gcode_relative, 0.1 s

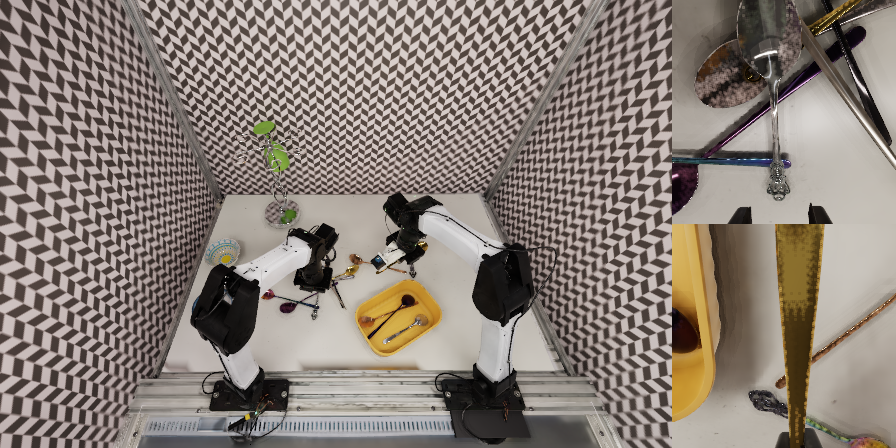R 348 -121 115, 4 3 -100, 84 54 4, 5. L 265 137 82, 0 -4 -100, -17 -99 4, 26. Camera -120 73 871, 63 0 -78, 0 -100 -1

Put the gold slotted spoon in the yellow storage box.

T1 G91 G1 X-25.8 Y9.5 Z-0.3 A-0.1 B0.1 C0.9 S0.0
T2 G91 G1 X-0.3 Y-1.0 Z0.2 A-0.1 B0.0 C-0.3 S26.3
